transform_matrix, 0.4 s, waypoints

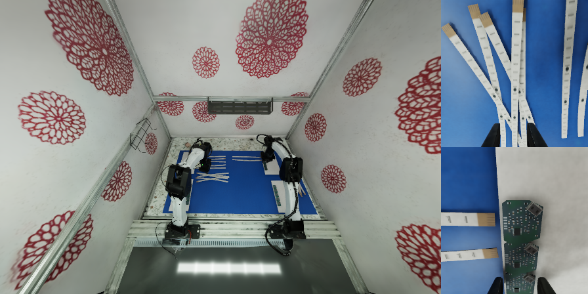R 483 -284 25, 1 -1 -100, -4 -100 1, 28. L 363 181 78, -2 -10 -100, 98 -20 0, 23. Camera -94 83 881, 65 0 -76, 0 -100 0
right matrix: 0.999 -0.037 0.005 0.483 -0.037 -0.999 -0.006 -0.284 0.005 0.006 -1.000 0.025; gripper: 0.028
left matrix: 0.194 0.981 -0.022 0.363 0.976 -0.196 -0.097 0.181 -0.099 -0.003 -0.995 0.078; gripper: 0.023

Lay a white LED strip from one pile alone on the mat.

right matrix: 0.999 -0.038 0.002 0.484 -0.038 -0.999 -0.005 -0.284 0.002 0.005 -1.000 0.029; gripper: 0.041
left matrix: 0.213 0.977 0.003 0.372 0.977 -0.213 -0.016 0.207 -0.015 0.007 -1.000 0.045
